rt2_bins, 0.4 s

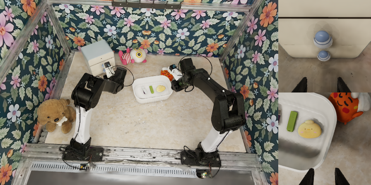R 386 -182 113, 36 21 -91, 52 -86 0, 30. L 499 241 52, 75 49 -44, 54 -84 -2, 45. Camera -197 30 944, 54 0 -84, 4 -100 2

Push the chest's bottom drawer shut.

0 128 128 128 128 128 128 171 128 128 128 128 128 128 127
